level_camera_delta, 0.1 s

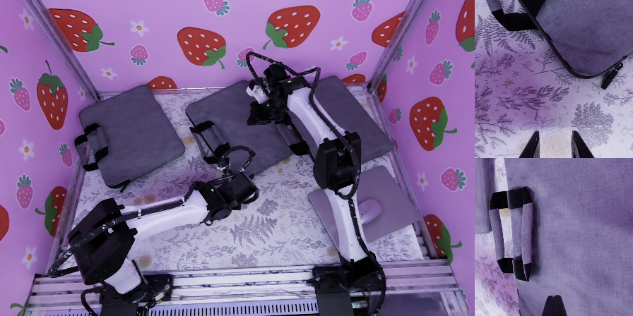R 32 787 586, -57 81 11, 78 49 40, 0. L -53 829 346, -1 83 56, 100 2 -2, 27. Camera 910, -1 87 49, 100 2 0

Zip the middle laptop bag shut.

R497464501506496506500 L460475472494533501501
